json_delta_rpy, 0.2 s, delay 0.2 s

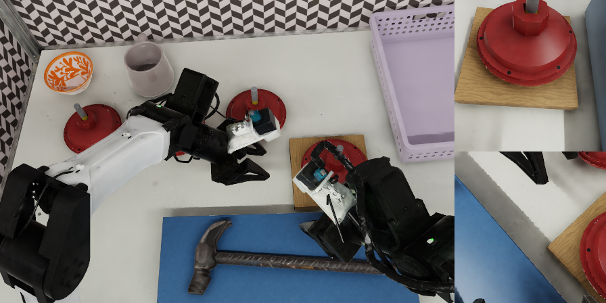R 257 -71 137, 42 52 -74, 79 -61 2, 60. L 365 26 97, 1 -74 -67, -99 -12 12, 50. Camera -3 -6 847, 46 11 -88, 6 -99 -10

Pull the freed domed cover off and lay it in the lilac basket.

{"right": {"position": {"x": 11.2, "y": -16.9, "z": -0.5}, "rotation": {"roll": 0.8, "pitch": -0.5, "yaw": -5.6}, "grip": 0.64}, "left": {"position": {"x": 3.2, "y": -3.9, "z": 18.0}, "rotation": {"roll": -2.4, "pitch": -2.2, "yaw": -0.4}, "grip": 0.54}}
